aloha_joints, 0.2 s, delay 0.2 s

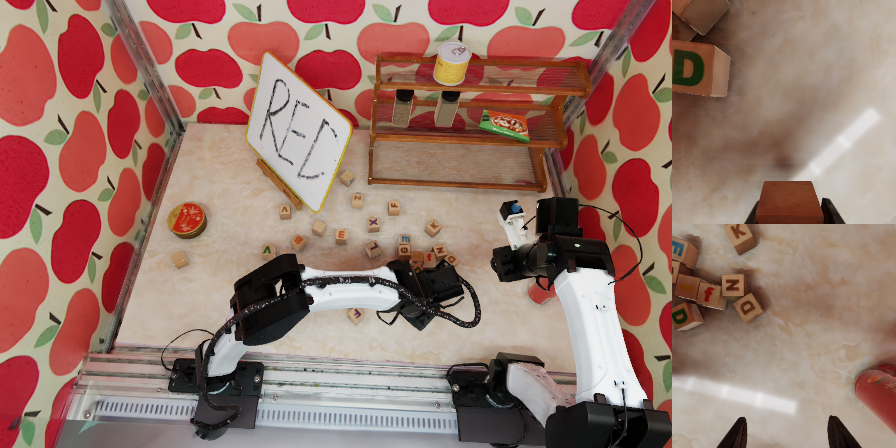R joints -5 59 56 -64 -7 -18, 227 -301 179, 39 8 -92, 25 -97 2, 48. L joints -72 120 89 -42 -8 -27, 166 -128 52, 22 -22 -95, -69 -72 1, 29. Camera -149 27 955, 50 3 -86, 5 -100 -1
[-1.259, 2.095, 1.554, -0.734, -0.141, -0.470, 0.31, -0.080, 1.032, 0.970, -1.122, -0.118, -0.307, 0.50]

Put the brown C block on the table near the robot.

[-1.264, 2.128, 1.540, -0.674, -0.156, -0.462, 0.17, -0.117, 1.032, 0.967, -1.113, -0.157, -0.360, 0.50]
